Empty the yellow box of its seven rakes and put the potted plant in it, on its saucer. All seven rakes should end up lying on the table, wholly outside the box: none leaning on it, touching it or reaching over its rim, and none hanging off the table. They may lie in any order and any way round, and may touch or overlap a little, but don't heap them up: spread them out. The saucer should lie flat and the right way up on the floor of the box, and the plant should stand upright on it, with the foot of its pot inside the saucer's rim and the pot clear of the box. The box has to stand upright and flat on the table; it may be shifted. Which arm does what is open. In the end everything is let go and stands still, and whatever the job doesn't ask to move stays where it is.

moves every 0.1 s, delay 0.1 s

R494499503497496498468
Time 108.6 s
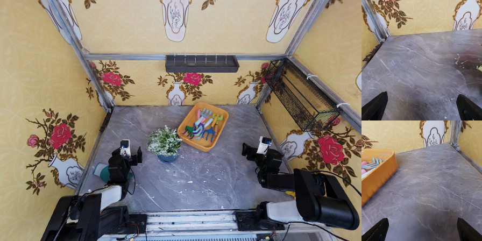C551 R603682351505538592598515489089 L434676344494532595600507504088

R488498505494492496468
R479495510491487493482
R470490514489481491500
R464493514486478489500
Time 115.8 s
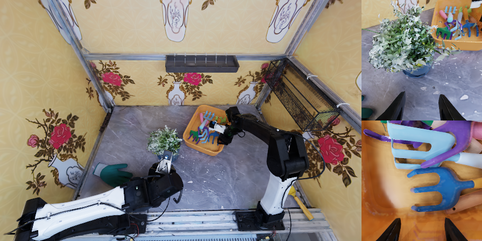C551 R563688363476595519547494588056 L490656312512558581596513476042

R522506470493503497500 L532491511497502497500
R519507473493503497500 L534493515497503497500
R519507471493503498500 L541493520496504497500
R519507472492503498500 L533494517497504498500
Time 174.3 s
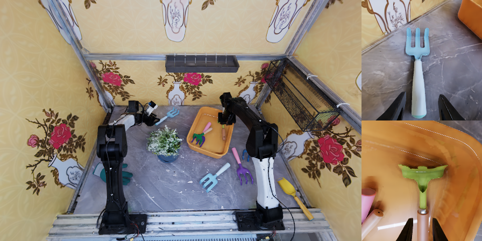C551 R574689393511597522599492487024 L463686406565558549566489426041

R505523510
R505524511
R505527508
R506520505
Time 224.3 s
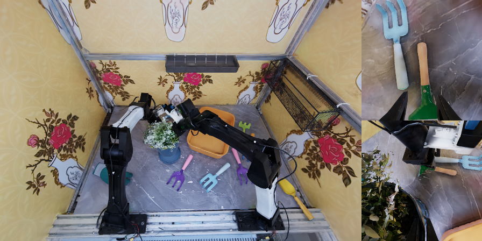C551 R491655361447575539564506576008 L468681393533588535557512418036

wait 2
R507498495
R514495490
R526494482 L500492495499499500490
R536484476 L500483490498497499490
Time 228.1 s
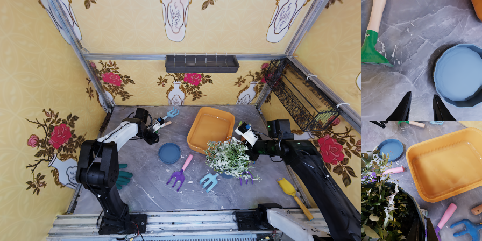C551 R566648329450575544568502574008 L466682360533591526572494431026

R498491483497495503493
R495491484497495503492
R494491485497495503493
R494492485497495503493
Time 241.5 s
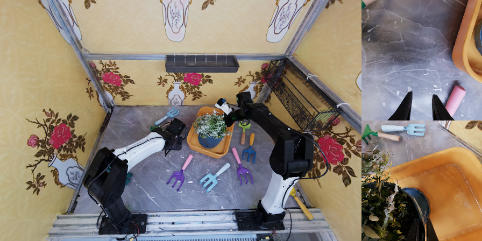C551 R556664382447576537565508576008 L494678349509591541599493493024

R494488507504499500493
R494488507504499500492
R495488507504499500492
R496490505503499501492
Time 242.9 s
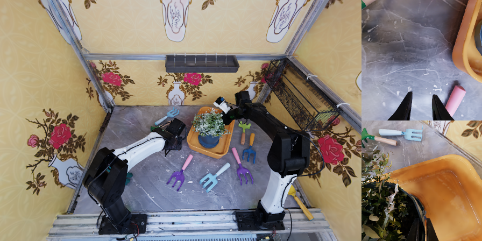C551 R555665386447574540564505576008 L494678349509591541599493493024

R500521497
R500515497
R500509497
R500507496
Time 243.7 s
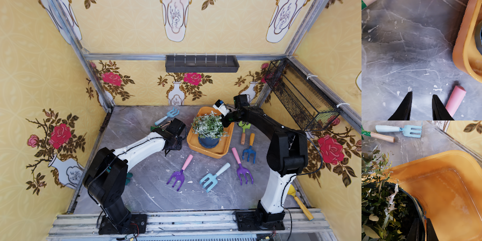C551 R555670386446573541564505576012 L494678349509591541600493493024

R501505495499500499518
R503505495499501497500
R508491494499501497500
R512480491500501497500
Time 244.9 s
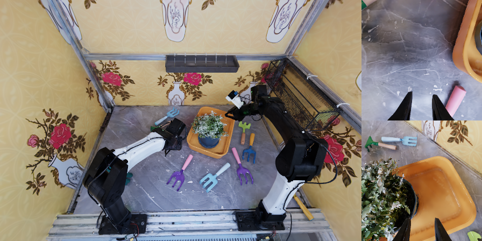C551 R568651383446572544566504575030 L494678349509591541600493493024

R513505499496498498500
R513508501496498499500
R515510502496499499500
R516510502496499499500
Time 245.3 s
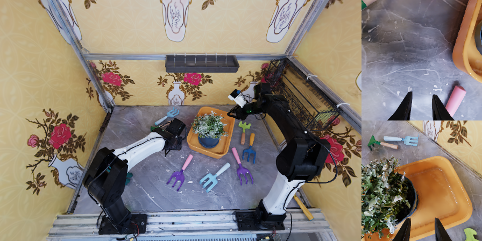C551 R570648382445572543565504576030 L494678349509591541600493493024

R514509502496499498500
R510508502497499498500
R507509502497499499500
R506511501497499499500
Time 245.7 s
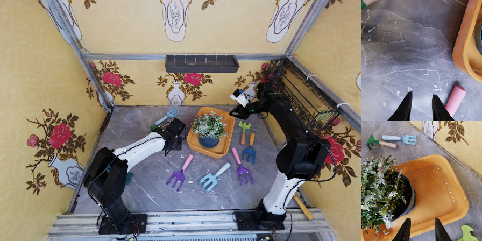C551 R572648382446573542565504576030 L494678349509591541600493493024

R506510501497499499500
R506511501497499499500
R506511501497500499500
R506509501497500499500
R504506501
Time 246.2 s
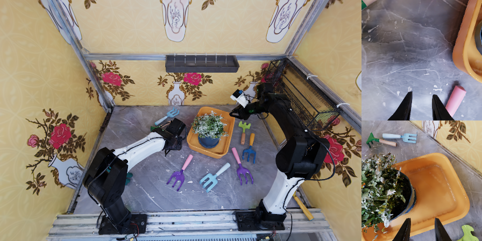C551 R573650382446573541564505576030 L494678349509591541600493493024

R502501501
hold
hold
hold
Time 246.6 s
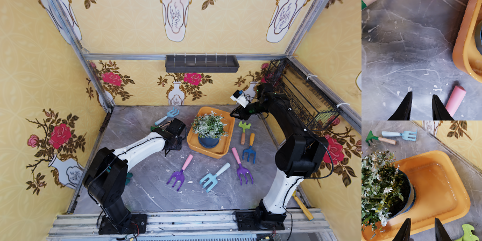C551 R573650383446574540564506577030 L494678349509591541600493493024

hold
hold
hold
hold
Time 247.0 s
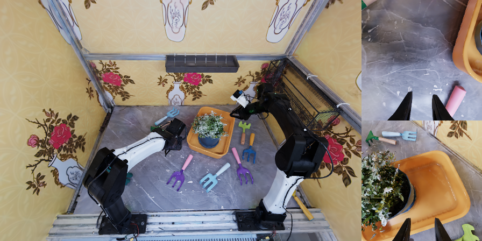C551 R573650383446574540564506577030 L494678349509591541600493493024

hold
hold
hold
hold
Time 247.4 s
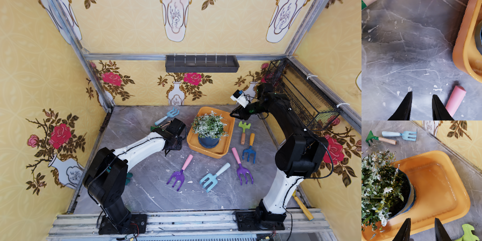C551 R573650383446574540564506577030 L494678349509591541600493493024

hold
hold
hold
hold
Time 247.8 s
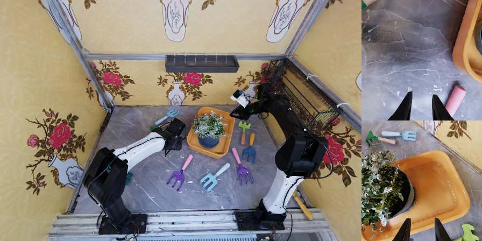C551 R573650383446574540564506577030 L494678349509591541600493493024

done
